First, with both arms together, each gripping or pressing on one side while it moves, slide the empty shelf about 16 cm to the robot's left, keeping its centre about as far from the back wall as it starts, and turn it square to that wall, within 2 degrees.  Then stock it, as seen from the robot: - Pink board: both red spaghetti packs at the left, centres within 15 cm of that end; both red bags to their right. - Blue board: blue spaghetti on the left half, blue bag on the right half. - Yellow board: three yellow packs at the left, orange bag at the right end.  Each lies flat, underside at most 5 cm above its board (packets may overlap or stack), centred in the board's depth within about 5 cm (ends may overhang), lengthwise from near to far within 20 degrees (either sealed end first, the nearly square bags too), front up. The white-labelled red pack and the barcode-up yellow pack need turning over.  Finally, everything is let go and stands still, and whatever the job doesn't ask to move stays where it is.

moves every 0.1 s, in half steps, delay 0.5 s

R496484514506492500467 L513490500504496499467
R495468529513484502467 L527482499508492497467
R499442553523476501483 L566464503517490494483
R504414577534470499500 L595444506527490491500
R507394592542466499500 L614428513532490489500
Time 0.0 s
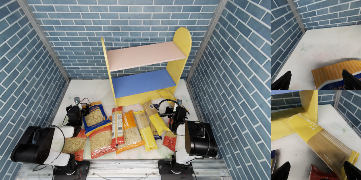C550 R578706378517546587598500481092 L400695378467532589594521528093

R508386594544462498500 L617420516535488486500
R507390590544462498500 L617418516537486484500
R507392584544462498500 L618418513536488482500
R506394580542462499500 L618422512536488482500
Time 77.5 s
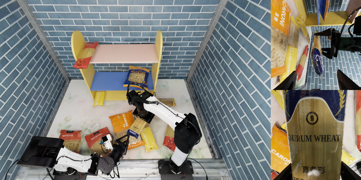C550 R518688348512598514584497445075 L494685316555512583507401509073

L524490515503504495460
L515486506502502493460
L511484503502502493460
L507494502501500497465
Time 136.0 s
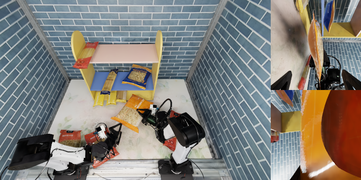C550 R506692362419511558504599488039 L482688331551517585509401515091

L539500546504506501500
L521494520504506501460
L514486510504504499460
L509480508505504496460
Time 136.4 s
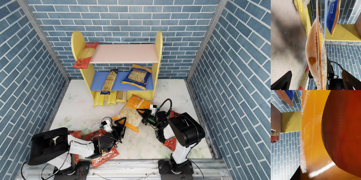C550 R506692362419511558504599488039 L489691344549518585507402517091

L506488506503502501460
R498496501 L506492504501502504460
R499494503 L503498503500502506468
R501494502 L503498501502502506470
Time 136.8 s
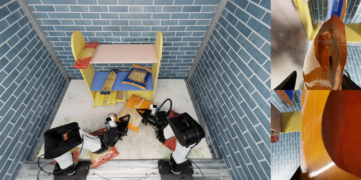C550 R506692362419511558504599488039 L493694350550519585509402517063

R501494502 L503498501502502506470
R499494503501500502540 L503496501502504506470
R498494501501500502540 L503496501502504506490
R500496500501500502536 L503496501
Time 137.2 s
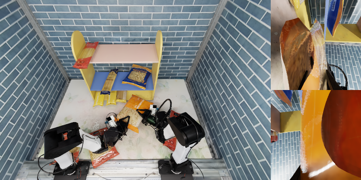C550 R506693362419511558505599487039 L494692350550517585506401516031

R503506501 L505480503
R509508495499500496513 L501480502504502494490
R513510487499500496512 L497482503503502495490
R525512479496498495507 L485482507503502495490
R534516470494498496500 L475482508503504495490
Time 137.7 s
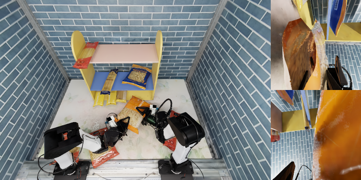C550 R506692362419509557503599487077 L493694350550520584510402517030

R541522465492500494500 L460484513503500497490
R544528468489502493500 L446490522505494496490
R545542470484502489500 L440488535505480496490
R547554470478502484500 L439484544507470496490
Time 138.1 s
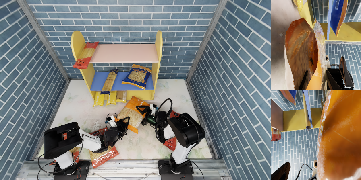C550 R506690362418508557502599490092 L493694350551521583511402517030

R550554467474500473500 L459492554505454496490
R553556462469500464500 L476500561505442496490
R553548455470498459500 L502502552505448496490
R552562453462498456500 L522484541508460487490
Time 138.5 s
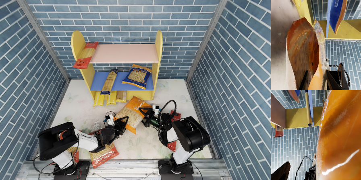C550 R511688357417507556502600492092 L491693350556520580510402518030

R550572454457498453500 L525454523513476475490
R551574451455498452500 L510456518510484473490
R550570448456498449500 L503452516510486473490
R549570444456498449500 L503452516510486473490
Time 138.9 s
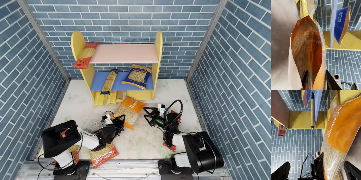C550 R519681356421508561510599501093 L485700356540526588516404521030

R541580440453496446500 L503452516510486473490
R539590439450496445500 L503452516510486473490
R535596440449496443500 L503452516512486473490
R536596437451498442500 L503454514511488475490
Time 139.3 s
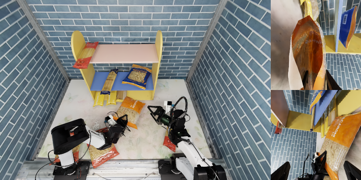C550 R527674355426518565530595508093 L488702358533528590519404523030

R536592436451496442500 L504458511512490479490
R533586434451496442500 L507462508511494482490
R525580435453494448500 L510466505510500484490
R521580436453494454500 L511474501507502489490
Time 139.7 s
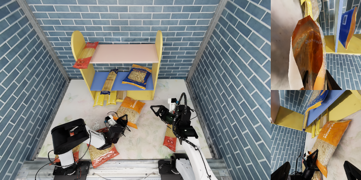C550 R534670352434535566554584509093 L488702359533527590516404523030

R517580442453496467500 L510482499504504492490
R511576446455498479500 L508486499
R506572449458500487500 L506492500
R505568452460500492500 L504494501
